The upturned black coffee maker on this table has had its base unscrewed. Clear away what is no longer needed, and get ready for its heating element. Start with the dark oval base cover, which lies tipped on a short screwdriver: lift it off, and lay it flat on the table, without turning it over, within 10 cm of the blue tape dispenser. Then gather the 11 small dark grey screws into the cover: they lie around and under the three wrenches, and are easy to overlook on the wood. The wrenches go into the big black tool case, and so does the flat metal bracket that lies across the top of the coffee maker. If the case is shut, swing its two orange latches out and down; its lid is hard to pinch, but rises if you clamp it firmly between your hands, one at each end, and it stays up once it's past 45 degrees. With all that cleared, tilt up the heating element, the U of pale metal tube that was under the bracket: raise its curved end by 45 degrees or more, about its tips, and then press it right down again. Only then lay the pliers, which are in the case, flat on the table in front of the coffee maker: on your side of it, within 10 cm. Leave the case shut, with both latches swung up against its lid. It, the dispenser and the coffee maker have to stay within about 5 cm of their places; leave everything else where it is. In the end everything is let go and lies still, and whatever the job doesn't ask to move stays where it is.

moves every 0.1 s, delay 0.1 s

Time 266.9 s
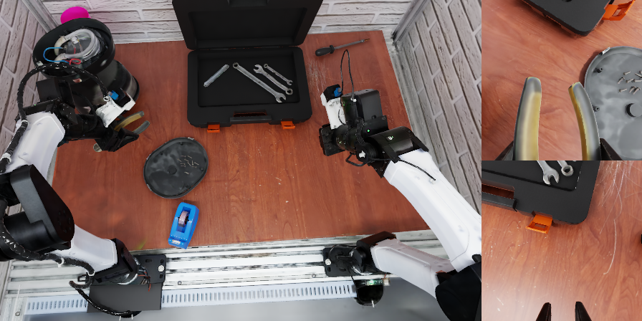C570 R557674337483583553595500530018 L425689344551578536561497421060

L458526514505503499490
L468524516507503499490
L482521513506504498490
L490519510505503497490
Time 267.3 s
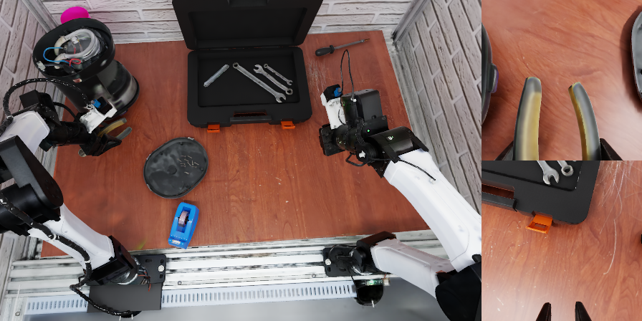C570 R557674337483583553595500530018 L410702347549580536562497422060

L494514509505503497490
L495510508504502497490
L496506507504501496490
L497504506503501496490
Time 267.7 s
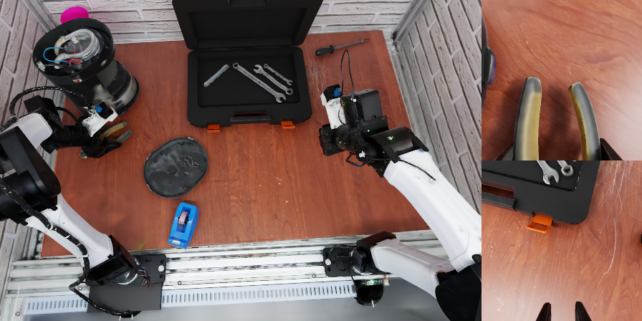C570 R557674337483583553595500530018 L407709348549580536561498421060

L498502505503501496490
L499500505503501496490
L500499504503501495490
L500498503502501495490
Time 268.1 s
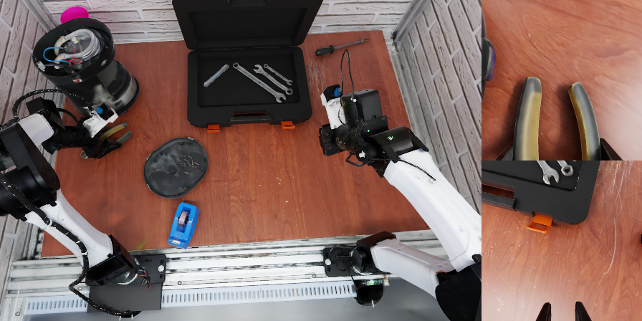C570 R557674337483583553595500530018 L406712349549579536561499420060

L500498501502500495490
L500498500501500496490
L501498499501500496490
L502498498500500496490
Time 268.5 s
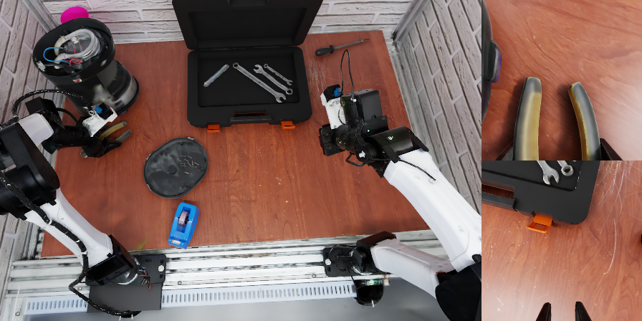C570 R557674337483583553595500530018 L406712350549579537560500420060

L502498498500500496490
L502498498500500496490
L502498498500500496490
L502497498500500496490
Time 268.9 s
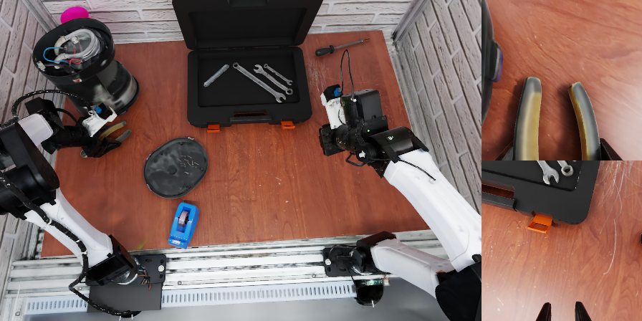C570 R557674337483583553595500530018 L406712350550578538561500421060

L503497498
L502497499
L502498500
hold
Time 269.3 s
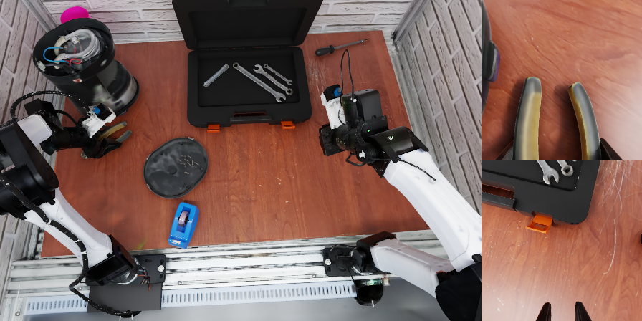C570 R557674337483583553595500530018 L406712350552577538561498421060

hold
hold
R498492512503495502540 L499499501500500501514
R496484524505490503540 L499499501500500501511
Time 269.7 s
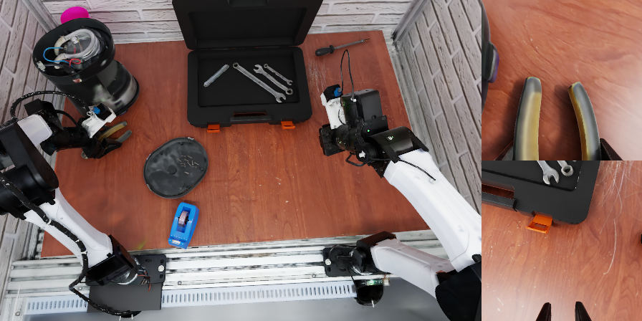C570 R557674337483583553595500530027 L406712350552576538561498420060

R496468548512480502540 L500487499500500501510
R494454567519471501534 L502476496
R495446578528463497525 L513459496503495505500
R494444579534458494508 L523442500508490509500
